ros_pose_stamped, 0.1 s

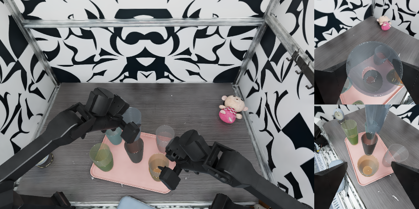R 141 -100 257, 39 58 -71, 83 -56 0, 86. L 271 36 305, 53 -55 -65, -72 -69 0, 77. Camera -123 -60 888, 62 0 -79, 0 -100 0
right_pose: {position: {x: 0.1407, y: -0.0997, z: 0.2567}, orientation: {x: -0.817, y: -0.433, z: -0.336, w: 0.178}}
right_gripper: {position: 0.0860}
left_pose: {position: {x: 0.2705, y: 0.0361, z: 0.3054}, orientation: {x: 0.837, y: -0.355, z: 0.383, w: 0.163}}
left_gripper: {position: 0.0770}

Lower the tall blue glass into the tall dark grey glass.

right_pose: {position: {x: 0.1406, y: -0.0996, z: 0.2567}, orientation: {x: -0.818, y: -0.433, z: -0.336, w: 0.178}}
left_pose: {position: {x: 0.2465, y: 0.0340, z: 0.2939}, orientation: {x: 0.830, y: -0.371, z: 0.379, w: 0.170}}
left_gripper: {position: 0.0557}
